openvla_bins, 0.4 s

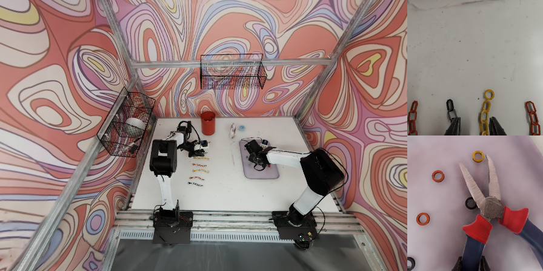R 342 146 957, 29 14 95, 88 34 -32, 16. L -5 114 976, 73 41 54, -5 83 -56, 27. Camera 880, -4 -63 -78

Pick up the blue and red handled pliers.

128 128 128 128 128 129 4 128 128 128 128 128 128 75
